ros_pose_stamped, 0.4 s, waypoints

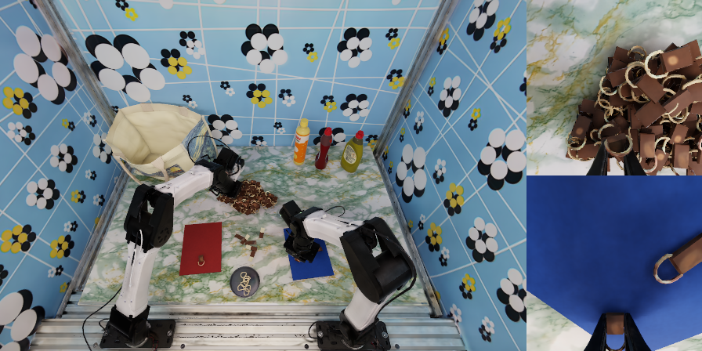R 232 -173 17, -1 0 -100, -52 -86 0, 15. L 480 70 53, 35 -16 -92, -45 -89 -1, 14. Camera -120 -60 886, 63 1 -77, 1 -100 -1
right_pose: {position: {x: 0.2320, y: -0.1729, z: 0.0171}, orientation: {x: -0.963, y: 0.269, z: 0.004, w: 0.001}}
right_gripper: {position: 0.0145}
left_pose: {position: {x: 0.4803, y: 0.0701, z: 0.0534}, orientation: {x: 0.954, y: -0.228, z: 0.191, w: 0.040}}
left_gripper: {position: 0.0140}

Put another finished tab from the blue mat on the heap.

right_pose: {position: {x: 0.2320, y: -0.1727, z: 0.0173}, orientation: {x: -0.963, y: 0.269, z: 0.004, w: 0.001}}
right_gripper: {position: 0.0100}
left_pose: {position: {x: 0.4814, y: 0.0682, z: 0.0437}, orientation: {x: 0.955, y: -0.223, z: 0.192, w: 0.046}}
left_gripper: {position: 0.0099}
